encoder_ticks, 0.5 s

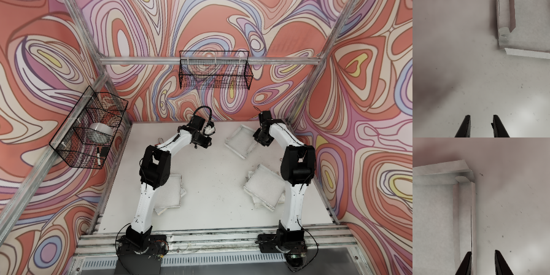R joints 3 126 108 -52 7 43, 510 -300 82, 34 -10 -94, -63 -76 -14, 24. L joints -26 132 112 -36 16 7, 502 12 80, 35 -47 -81, -63 -76 17, 24. Camera -118 37 871, 64 -1 -77, -1 -100 1
2085,3483,3278,1457,2132,2536,24,1755,3548,3322,1633,2227,2125,24

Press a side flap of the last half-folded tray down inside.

2091,3505,3271,1484,2133,2540,24,1755,3548,3321,1635,2227,2125,24
